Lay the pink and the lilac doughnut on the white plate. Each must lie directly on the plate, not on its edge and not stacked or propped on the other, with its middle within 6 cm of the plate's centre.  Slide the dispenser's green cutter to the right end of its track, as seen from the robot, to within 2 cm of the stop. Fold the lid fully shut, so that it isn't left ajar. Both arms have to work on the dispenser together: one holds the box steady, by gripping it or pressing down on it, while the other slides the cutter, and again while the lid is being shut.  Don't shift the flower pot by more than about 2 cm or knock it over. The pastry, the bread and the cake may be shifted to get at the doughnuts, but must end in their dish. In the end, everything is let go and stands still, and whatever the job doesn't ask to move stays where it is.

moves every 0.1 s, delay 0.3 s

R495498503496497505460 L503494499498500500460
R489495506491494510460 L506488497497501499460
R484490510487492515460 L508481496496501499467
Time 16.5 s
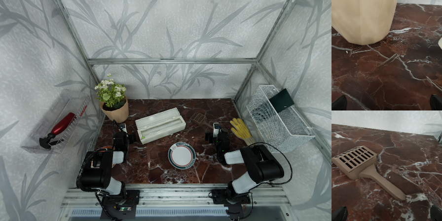C551 R580709375507535594599488498094 L425710372484549586599502517094

R481487513486491518463 L509475499497500499488
R480495509482490519472 L510476499496500499493
R479504504478488519490 L509480496494499499500
R478505502477488520500 L509483493492499499500
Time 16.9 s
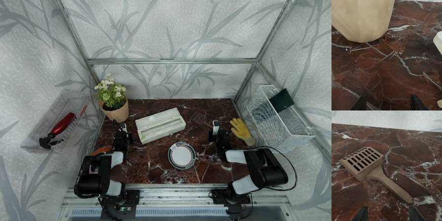C551 R578707376501540592600493502046 L426709370485552584599502516049

R477502503478488521500 L510482492492499499500
R476502503478488521500 L511481491492499500500
R476506502477487521500 L511481490492498500500
R476507501477487521500 L512483489492498500500
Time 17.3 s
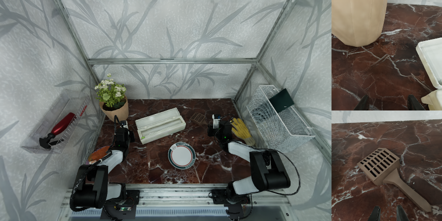C551 R572702381482553583598513512019 L431702370488555583599501513043

R476505500478488521500 L512484489492498500500
R475503500478488521500 L512486488492498500500
R475501501478488521500 L513485488493498500500
R476501501478488521500 L513485487493497499500
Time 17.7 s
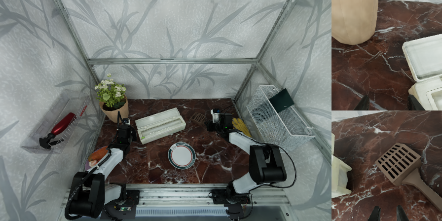C551 R566700385464562570592534518019 L436697368490561579599501512043

R477501500479488522500 L513484487494497499500
R477501499478488522500 L513486487494497500500
R477500498478488522500 L514488487495497500500
R477499499478487522500 L515489487495497500500
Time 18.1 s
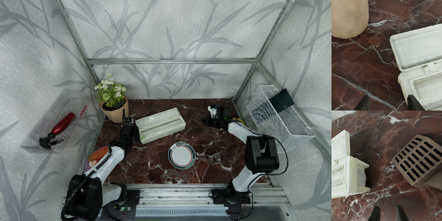C551 R561700388448565555584551520019 L441694365492566574600501510043

R477499498478488522500 L514489487495497500500
R478499497478488522500 L514489488495497500500
R478500496479487522500 L513490488495496500500
R484498493484490517500 L507493491496496501500
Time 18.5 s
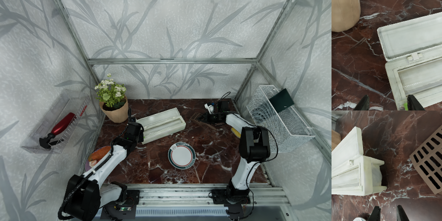C551 R555699392429562535569570517019 L449692361494571570600500508043

R485498493485491517500 L505495492496496502500
R486497492485492516500 L504495492497496502500
R487496497486492516500 L507494493497497501500
R490498494488494512500 L504493496499497501500
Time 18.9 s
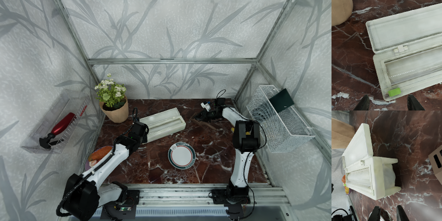C551 R550700394418554518556582510019 L454691358495575566600499508043

R491498492489494511500 L502493497499497501500
R491496492490495511500 L502493497499497502500
R490496496490495512500 L504492497499498502500
R490498496489495512500 L505492497
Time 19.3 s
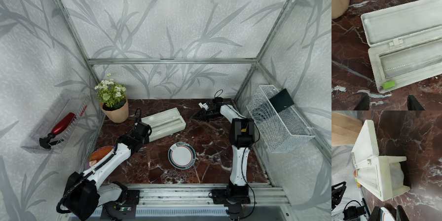C551 R547700396412547509548587506019 L457691356495577564600499508043

R490499496488495512500 L504493497499498502500
R492499494490496510500 L501493498499497502500
R493498491492497508500 L498493500500497502500
R495496490493498506500 L496493500501497502500
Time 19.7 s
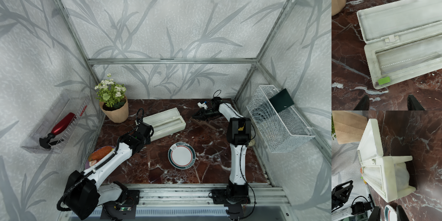C551 R546700397409541503541591502019 L460691355496578562600499508043

R495496493495498505500 L496493500501498502500
R495496495496499505500 L497493501
R495498496496499505500 L497493501
R496500496496499504500 L498493501
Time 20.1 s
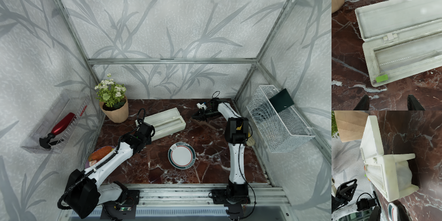C551 R545700397408539499539592499019 L461691355495579561600499509043

R497501496497499503500 L498495501
R498500498 L499498500
R499498499
R500498500
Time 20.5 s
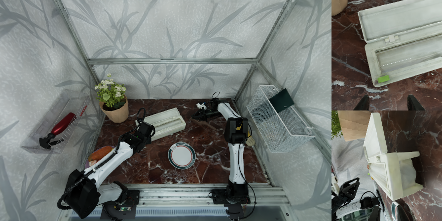C551 R544700396406535498535594497019 L460689355494578562600500510043

hold
hold
R494502502500500502500
R488505504500500504500
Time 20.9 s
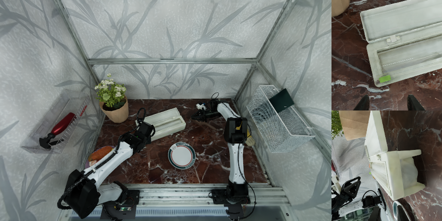C551 R544700396406534497534594496019 L460689355493578562599501510043

R483509505500500507500
R481513505499500508500
R481516505498500509500
R483516507499501509500
R488512507499501507500
R490509506500501505500
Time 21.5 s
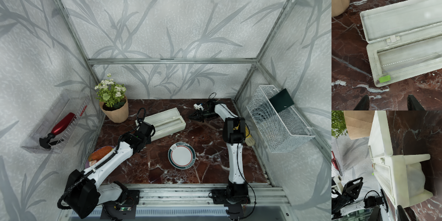C551 R539701396404528496528596497019 L460689355493578562599501510043

R490504506501501504500
R492505503500501503500
R491502501
R492496502
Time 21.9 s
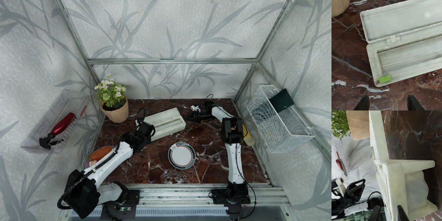C551 R535704397403522495523597495019 L460689355493578562599501510043

R494493502503501501500
R494489502504501501500
R492487500505500501500
R492486500505500501500
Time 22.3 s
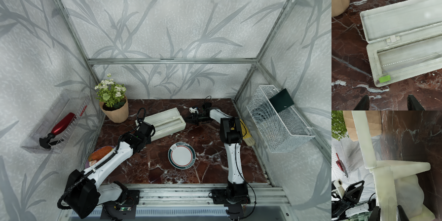C551 R532709396402520495521597491019 L460689355493578562599501510043

R492485500504500500500
R493486500504500500500
R495486500504500500500
R496486500504500500500
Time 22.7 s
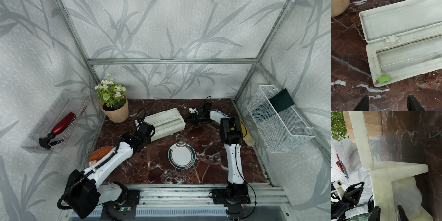C551 R531709396402519496520598492019 L460689355493578562599501510043

R496486499504500500500
R496487500504500500500
R497489501503500500500
R499495502
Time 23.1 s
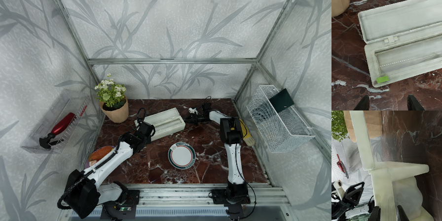C551 R531709396402519496519598492019 L460689355493578562599501510043

R503501502
R503503502
R503503501
R503503501
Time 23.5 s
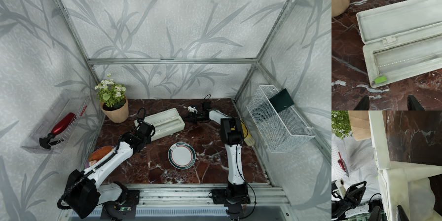C551 R529705396402519496519598495019 L460689355493578562599501510043

R503503501
R503503501
R502503501
R501503500
R501503500
R501503500
R501507500 L495511506
R501510500 L491520511
R501511500 L490523511
R501514500 L488529508
R501516500 L491527505
R501517500 L492525504
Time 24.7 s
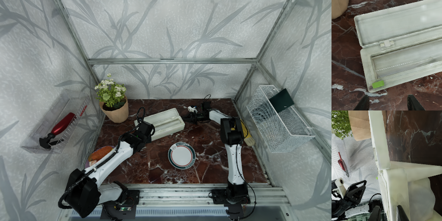C551 R529705396402519496519598495019 L460690357494577563599500510043

R501518500 L492523503
R501518500 L494517502
R501520500 L495516500
R501521499 L495517498
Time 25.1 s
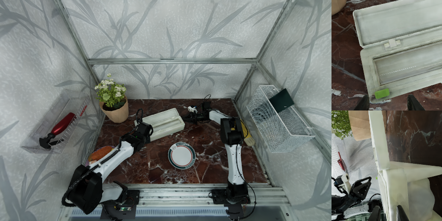C551 R529705396402519496519598496019 L458696359494577563599500510043

R501522499 L494520497
R501522499 L494521496497499501500
R501521500 L493520496497499501500
R501519499 L493516496
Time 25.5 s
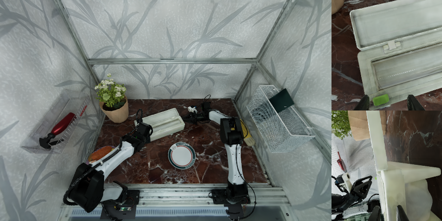C551 R529706396402518496519598496019 L458698361494577564600499510043

R501517499 L493514496
R501516499 L493512496
R501516499 L493512495498499501500
R501516499 L493512494497499502500
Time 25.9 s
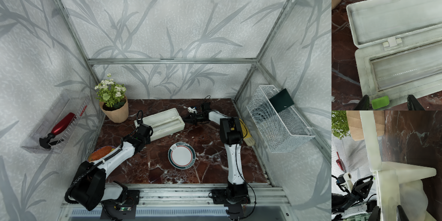C551 R529708396402518496519598496019 L458701361494577564600499510043

R501516499 L493512494497499502500
R501516499 L494509495497499501500
R501516499497501497500 L495506497
R501515499497501496500 L498504498
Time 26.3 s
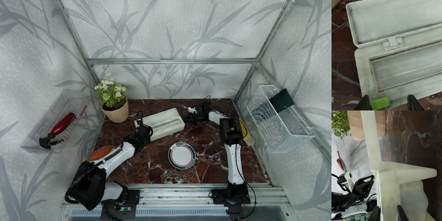C551 R529708396402517496517598497019 L457702360494577564600499510043

R501514498497501496500 L500502499
R501514499497501496500 L500502499
R501514499497501496500
R501514499496501496500
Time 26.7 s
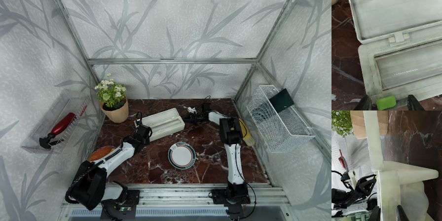C551 R529708396401515495515599499019 L456704360493578562599500511043

R501514499496502495500
R501514499495502495500
R501514499495502495500
R501514499495502495500
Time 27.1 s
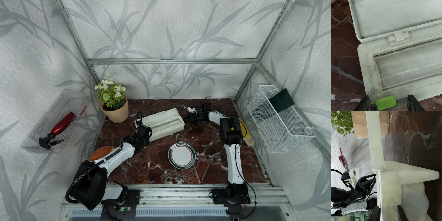C551 R529708396401514495514599500019 L456704360493578562599500511043

R501514499495502495500
R501513499496502495500
R501513499496502495500
R501513499495502495500 L500500499500500501495
R501514499495502495500 L500500499500500501495
R501513499496502495500 L500500500500500501490
R501513499496502495500 L500500500500500500490
R501513499496502495500 L500500500500500500490
R501513499496502495500 L500500500500500501490
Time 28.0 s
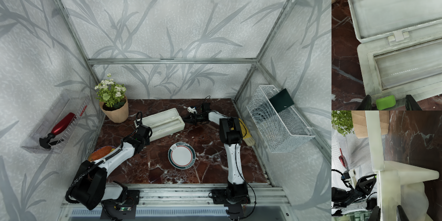C551 R529708396401514495514599500019 L456704360493578562599500511037

R501513499496502495500 L500500500500500500490
R501513499496502495500 L500500500500500500490
R501514499495502495500 L500500500500500500490
R501514499496502495500 L500500500500500500495
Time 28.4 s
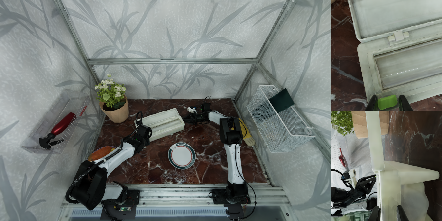C551 R529708396401514495514599500019 L456704360493578562599500510023

R501513499496502495500 L500500500500500500495
R501513499496502495500 L500500500500500500495
R501514499495502495500 L500500500500500500505
R501513499496502495500 L514500505
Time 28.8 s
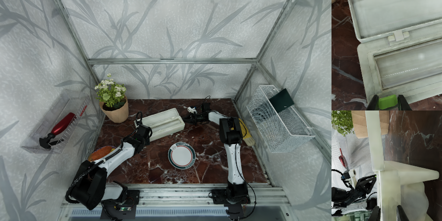C551 R529708396401514495514599500019 L456704359493578562599500510021

R501513499496502495500 L528499511
R501514499496502495500 L531499514
R501514499495502495500 L534499516
R501513499495502495500 L535499515
R501514499496502495500 L538499516
R501514499496502495500 L539499516
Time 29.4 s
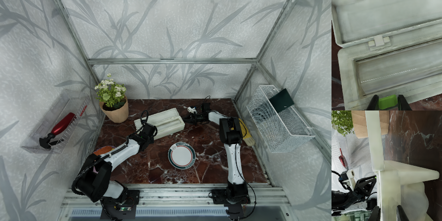C551 R529708396401514495514599500019 L462704362494578562600500510021

R501513499496502495500 L539499516
R501513499496502495500 L538499516
R501514499496502495500 L539499517
R501514499496502495500 L538499517
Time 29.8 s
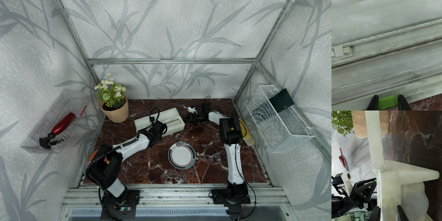C551 R529708396401514495514599500019 L476704369494578562600500509021

R501513499496502495500 L538499517
R501513499496502495500 L538499517
R501514499496502495500 L538499517
R501513499496502495500 L537499517
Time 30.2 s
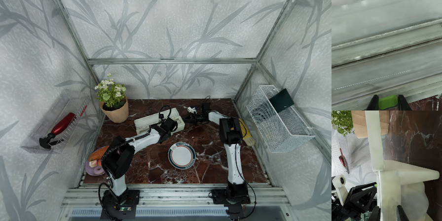C551 R529708396401514495514599500019 L490704374494578562600500509021

R501514499496502495500 L537499517
R501514499496502495500 L536500517
R501513499496502495500 L533500516
R501513499496502495500 L523500512
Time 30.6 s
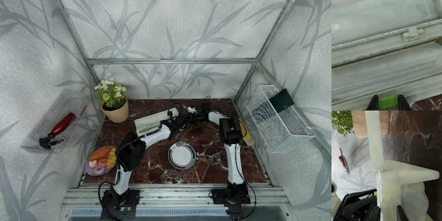C551 R529708396401514495514599500019 L503704380494578562600500509021

R501514499496502495500 L519500509
R501514499496502495500 L516500508
R501513499496502495500 L515500508
R501513499496502495500 L512500507
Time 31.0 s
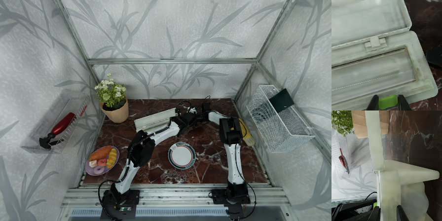C551 R529708396401514495514599500019 L515704385494578562600500509021

R501513499496502495500 L510500506
R501513499496502495500 L508501505
R501513499496502495500 L507501505
R501513499496502495500 L506501504
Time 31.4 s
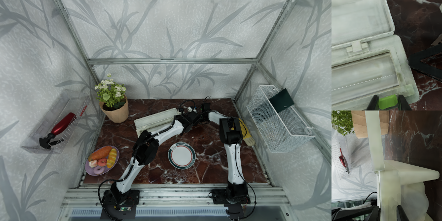C551 R529708396401514495514599500019 L520704387495579562600500509021

R501514499496502495500 L506500505
R501513499496502495500 L506500504
R501513499496502495500 L505501505
R501514499496502495500 L504501505503498500500
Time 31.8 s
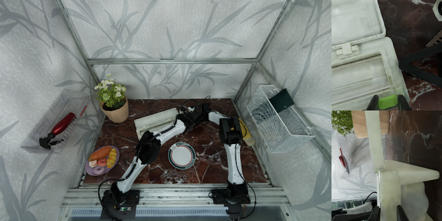C551 R529708396401514495514599500019 L523704388494579561600501509021

R501514499496502495500 L503501506503498500500
R501514499496502495500 L503501506503498500500
R501514499496502495500 L503501506503498500500
R501513499496502495500 L503501506503498499500
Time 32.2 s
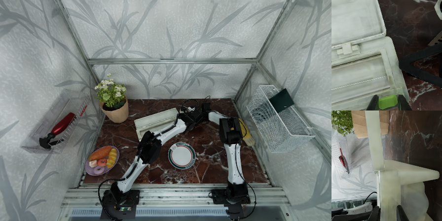C551 R529708396401514495514599500019 L523704388493580560600502509021

R501513499496502495500 L503501506503498499500
R501514499496502495500 L503500506503499498500
R501513499496502495500 L505500505502500498500
R501513499496502495500 L506500504502500497500
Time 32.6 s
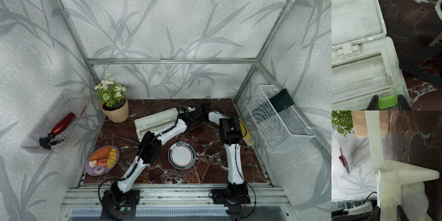C551 R529708396401514495514599500019 L523704388491579560599503510021

R501513499496502495500 L505501504502500497500
R500513499496502495500 L505500504501500497500
R500513499496502495500 L505500503501500497500
R500513499496502495500 L505500503501500497500
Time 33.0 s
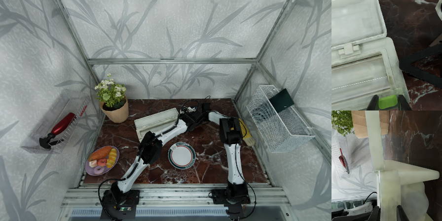C551 R529708396401514495514599500019 L523704388490578561599504511021

R501514499496502495500 L505500503501501497500
R501514499495502495500 L505500503501501497500
R501514499495502495500 L505501503501501497500
R500513499496502495500 L504501503501501497500
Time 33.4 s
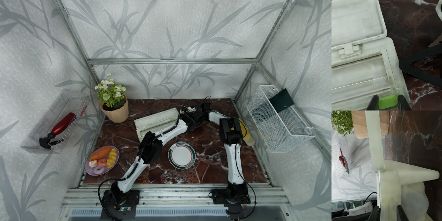C551 R529708396401514495514599500019 L523704388490578562599504511021

R500513499496502495500 L504500503501501497500
R500514499496502495500 L504501503501501497500
R501514499495502495500 L504501503501501497500
R501513499496502495500 L504501503
R500514498495502495500 L504501502
R500513498495502495500 L504501502
R500513498495502495500 L504501502500501497514
R501514498495502495500 L504501502500501497509
R501514498495502495500 L503501501500501498505
R501514498495502495500 L499500498
R500514498495502495500 L501498496
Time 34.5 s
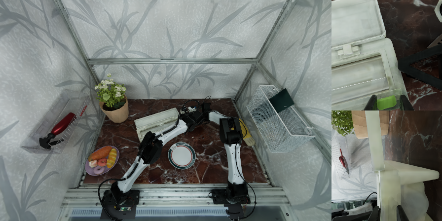C551 R529708396401514495514599500019 L524704389491577563599503511029

R500514498495502495500 L500498495
R500513498496502495500 L500498495
R501513498496502495500 L500486496
R501514498495502495500 L499474496
